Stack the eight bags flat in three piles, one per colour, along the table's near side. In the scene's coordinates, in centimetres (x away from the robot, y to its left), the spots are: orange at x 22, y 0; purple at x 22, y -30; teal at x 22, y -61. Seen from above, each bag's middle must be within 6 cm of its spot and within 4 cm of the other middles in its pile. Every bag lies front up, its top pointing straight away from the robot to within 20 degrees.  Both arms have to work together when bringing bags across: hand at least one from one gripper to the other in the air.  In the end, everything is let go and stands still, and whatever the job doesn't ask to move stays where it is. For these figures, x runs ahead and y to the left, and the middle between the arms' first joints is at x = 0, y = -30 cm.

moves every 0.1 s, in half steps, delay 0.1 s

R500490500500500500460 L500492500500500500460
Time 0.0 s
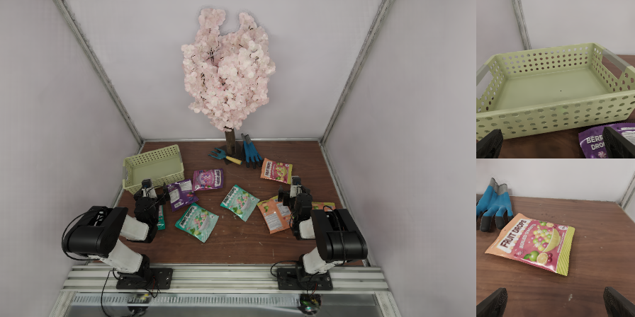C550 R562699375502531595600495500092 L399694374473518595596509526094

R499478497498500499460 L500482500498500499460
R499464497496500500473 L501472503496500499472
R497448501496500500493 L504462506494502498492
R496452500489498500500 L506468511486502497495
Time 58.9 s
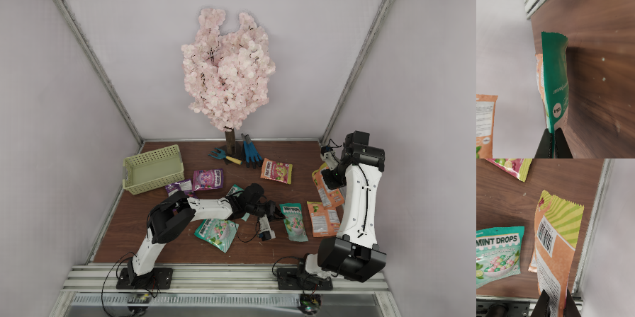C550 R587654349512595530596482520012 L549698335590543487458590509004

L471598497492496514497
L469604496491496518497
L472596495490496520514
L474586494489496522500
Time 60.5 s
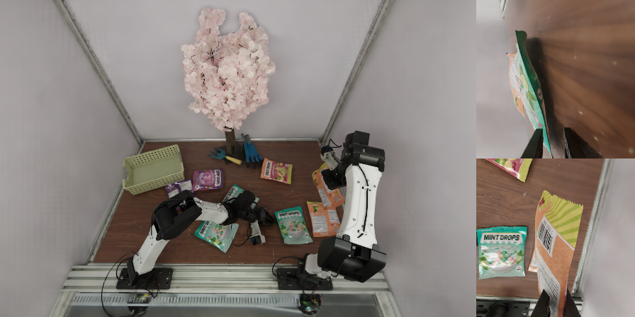C550 R587654349512595530596482520012 L540713336588546488454589507021

L473402493494502504522
L471410491493502506520
L475438492493502508511
L476464495492500510500
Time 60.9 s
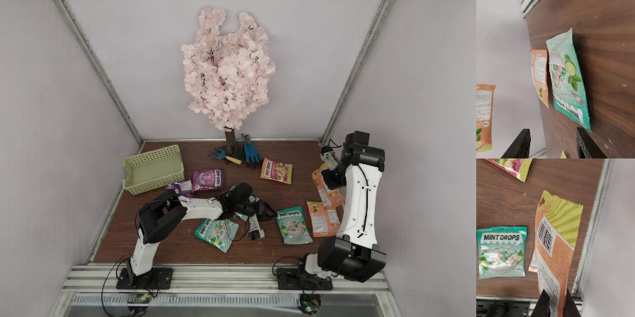C550 R587654349512595530596482520012 L538697336589543489457590509044

L479488494491500511500
L479498494491500511500
L481496494493500508500
L484492496495500507500
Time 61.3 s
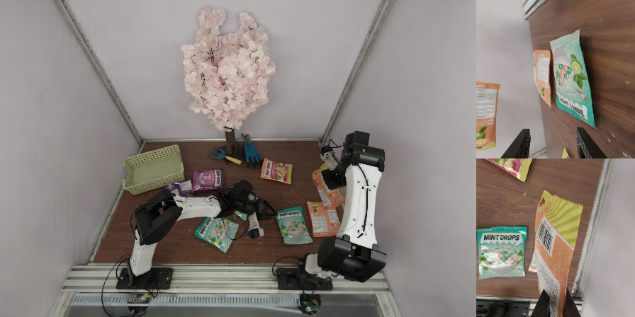C550 R587654349512595530596482520012 L538695336588545488455589507044

L484490498496500505500
L486488498496500505500
L487488499
L493492497
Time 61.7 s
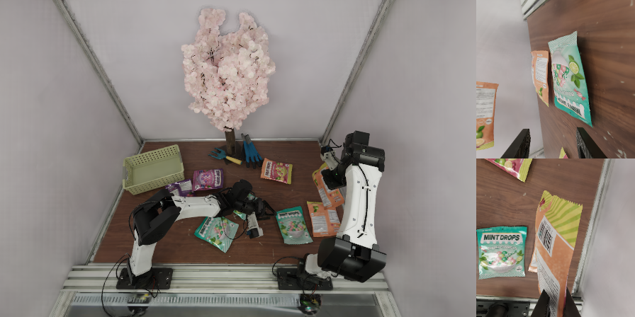C550 R587654349512595530596482520012 L536695336588547487454588506044

L497500497
L499504497
hold
hold
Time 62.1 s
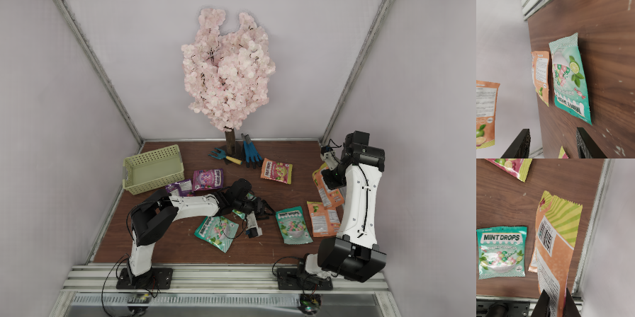C550 R587654349512595530596482520012 L535694336587547487453588505044

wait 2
L490480503497496503500
L481458505491492505500
R487486510502490501490 L445438513480478513500
R475472518504482500490 L415426520470464520500
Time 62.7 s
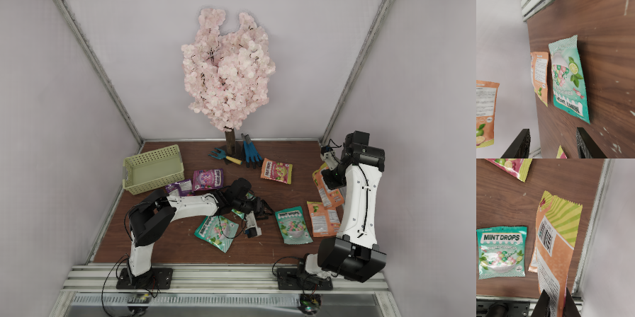C550 R587654349512595530596482520012 L534692336586549487451587503044

R437470533506460500490 L374440523456448528500
R404478545506440500490 L345466520446436537500
R370502545504422501490 L329500513438428542500
R354516542505414504490 L325516507433424544500
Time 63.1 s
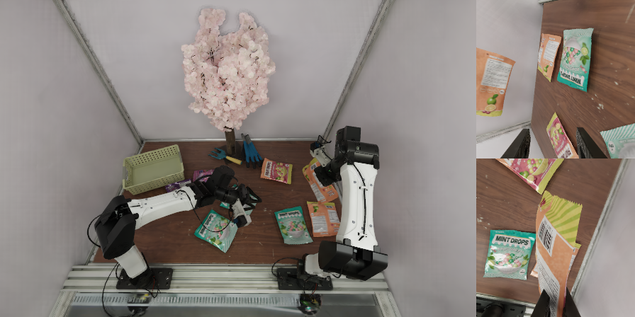C550 R576649352505593535590480539012 L516674340585552499449583479044

R345522532507410503490 L323518500434420540500
R341526525511410504490 L323514496436416537500
R340520513515410506490 L323504489441414530500
R338514506520410508490 L324498487443412524500
